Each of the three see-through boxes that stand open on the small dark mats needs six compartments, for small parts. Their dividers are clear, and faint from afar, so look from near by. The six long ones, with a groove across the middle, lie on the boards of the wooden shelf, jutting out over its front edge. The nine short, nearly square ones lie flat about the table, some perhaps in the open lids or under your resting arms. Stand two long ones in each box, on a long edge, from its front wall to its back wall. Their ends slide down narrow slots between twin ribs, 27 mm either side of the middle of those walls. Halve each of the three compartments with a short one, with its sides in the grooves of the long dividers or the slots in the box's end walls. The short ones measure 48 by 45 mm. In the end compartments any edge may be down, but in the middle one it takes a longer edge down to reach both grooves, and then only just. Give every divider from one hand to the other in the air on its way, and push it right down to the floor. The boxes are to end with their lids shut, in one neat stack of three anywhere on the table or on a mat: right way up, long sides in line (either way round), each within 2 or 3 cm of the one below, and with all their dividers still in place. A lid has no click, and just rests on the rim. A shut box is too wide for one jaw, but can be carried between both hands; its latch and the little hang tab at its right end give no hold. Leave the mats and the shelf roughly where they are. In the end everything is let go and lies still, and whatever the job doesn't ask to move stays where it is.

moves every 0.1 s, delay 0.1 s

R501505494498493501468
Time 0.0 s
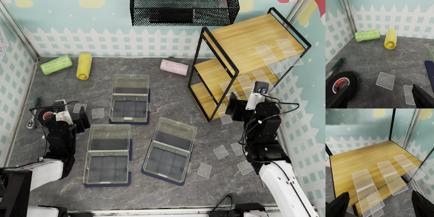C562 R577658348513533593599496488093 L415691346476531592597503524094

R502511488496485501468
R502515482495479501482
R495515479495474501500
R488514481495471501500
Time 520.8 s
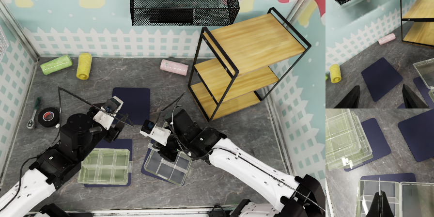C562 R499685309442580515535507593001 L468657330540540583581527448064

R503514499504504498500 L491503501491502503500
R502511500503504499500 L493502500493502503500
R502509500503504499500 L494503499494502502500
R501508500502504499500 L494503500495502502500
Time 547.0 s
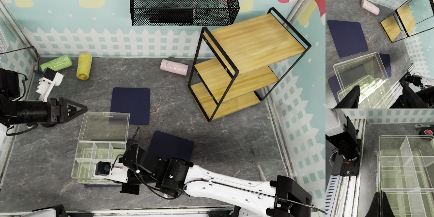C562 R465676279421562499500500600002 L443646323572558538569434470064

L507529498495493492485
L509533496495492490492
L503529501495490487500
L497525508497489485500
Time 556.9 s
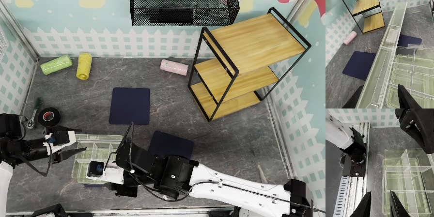C562 R465663276423564498499502600028 L445660304578548540530528409050

R499493501
R498496500
R498497500
R498497500
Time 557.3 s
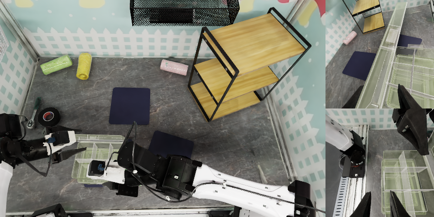C562 R465661276422563499500501600028 L445660304578548540530528409050

R498498500
hold
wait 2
R501489492502499503500
R503478484503499505500
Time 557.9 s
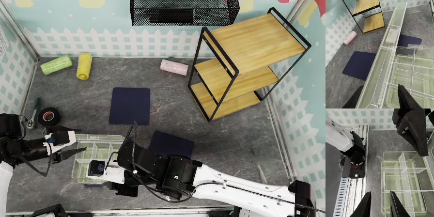C562 R465661276422563499500500600028 L445660304578548540530528409050

R505469477505499507500
R508465475506499509500
R506478485505501506500
R504492496503502502500
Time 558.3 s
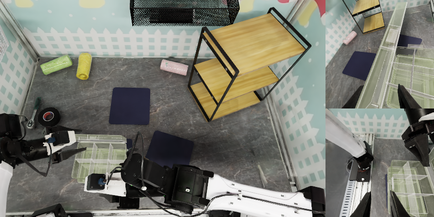C562 R466651268417556499495495600028 L445660304578548540530528409050

R501505504501503499500 L493506494502494503500
R501509505500502497500 L487511488504488506500
R501509504499502498500 L481516485505482510500
R500509504 L478517486504480512500
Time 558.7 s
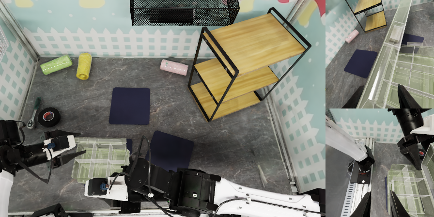C562 R467648267416554500496493600028 L443662300573548549536533413050

R500509503 L482514494501485509500
R500509502 L480513498499487508500
R500509501 L480512500499489507500
R500508501 L482511499499490506500
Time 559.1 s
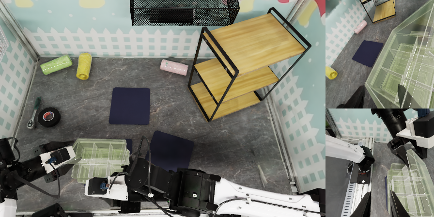C562 R467648267416554501497494600028 L439664297562551559544539419050

R500506501 L484508498499494505500
R499503501 L485506499499497504500
L486505500499499503500
L488502501
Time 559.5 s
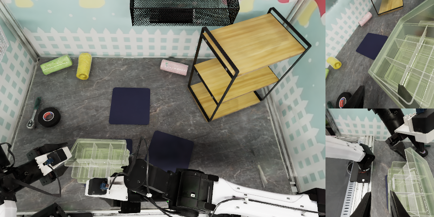C562 R467650267417555501497494600028 L434666297556554563549540423050

L490498500
L491495500
L493493500502502501500
L497493500502502500500
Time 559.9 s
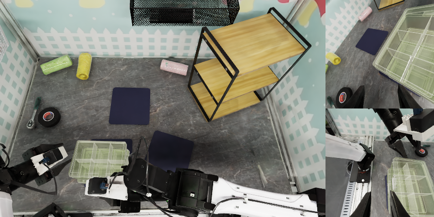C562 R467650267417555501497494600028 L431668297554556562549539422050

L499493500
L500494501
L500494501
L499494502
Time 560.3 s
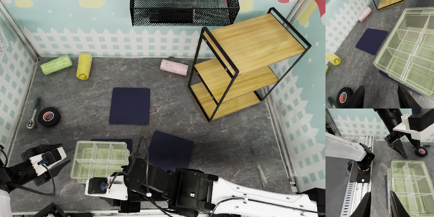C562 R467650267417555501497494600028 L430668297555556562548539422050

L499494502
L499495501
L500497501
hold
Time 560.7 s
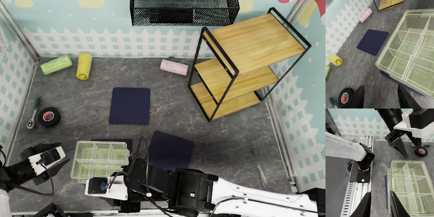C562 R467650267417555501497494600028 L430667297555555562548540422050

hold
hold
R515500500502500499500 L504485501
R529500500504499498500 L508471503501501500500
R536499500505499497500 L509466503
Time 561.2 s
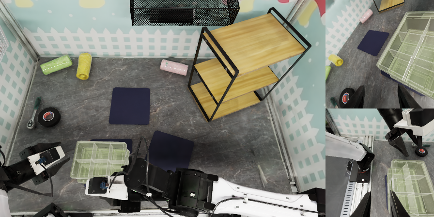C562 R468651268417556501498494600028 L431662298556554563547542422050

R540496499506499497500 L515467502499500498500
R540497499506498497500 L521471501497499497500
R542503499506498495500 L525470502497499497500
R532506499505498495500 L513480504498496500500
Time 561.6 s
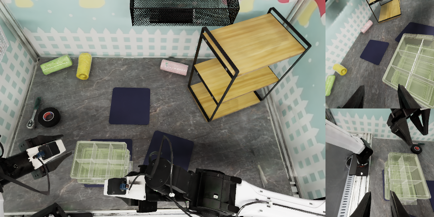C562 R478649268417555504498490599028 L437652298561552560543542420050

R532506498505498495500 L509478508498493500500
R534506498505498495500 L509476510499492501500
R541507499505498494500 L516469512500494501500
R532504498504498495500 L508476512501493502500
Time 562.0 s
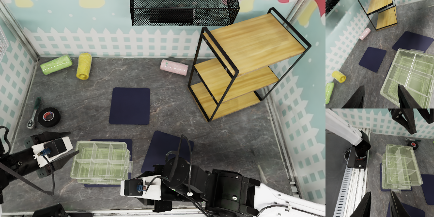C562 R487649269418557507498486599028 L445644297563551558541541419050

R520504496503498496500 L506475515501491501500
R510508495502497496500 L507474517500491501500
R506508496501498496500 L515467517501493501500
R506507497501498497500 L508475517503492501500
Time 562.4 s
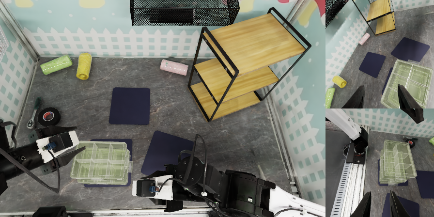C562 R492648270419558508498483599028 L452635297565551556540540418050

R505505497501498497500 L507474517503490501500
R505504497 L508472518503490501500
R503502497 L516462518504493500500
R502500498 L509472517504492500500
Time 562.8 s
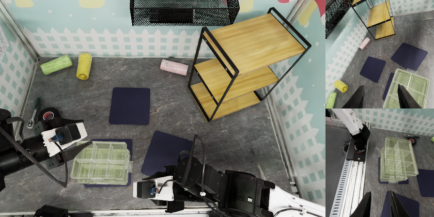C562 R493650270420560508496482598028 L458626299565551556539540417050

L508474517504491500500
L511472516503491500500
L518462516505493499500
L510471515504492499500
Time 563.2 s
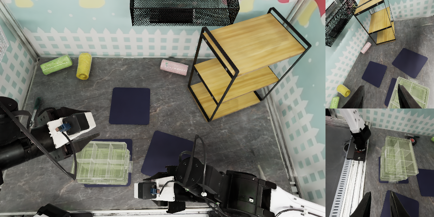C562 R494650269420560508496482598028 L464617300566550556539541417050

L509475515503491500500
L511475515501491501500
L516465512504493499500
L510472512504493499500
